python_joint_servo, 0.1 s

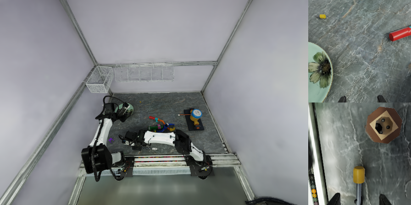R joints 77 129 109 -55 -2 -7, 104 188 62, 3 28 -96, 99 -11 0, 40. L joints 10 74 58 -39 33 40, 331 265 177, 54 -46 -70, -66 -75 -1, 29. Camera -108 38 889, 62 0 -78, -2 -100 -1
right.servo_j([1.346, 2.244, 1.905, -0.962, -0.034, -0.124])
right.gripper.move(0.040)
left.servo_j([0.167, 1.296, 1.009, -0.680, 0.569, 0.696])
left.gripper.move(0.029)

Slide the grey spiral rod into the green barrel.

right.servo_j([1.351, 2.281, 1.888, -0.900, -0.030, -0.128])
right.gripper.move(0.041)
left.gripper.move(0.030)
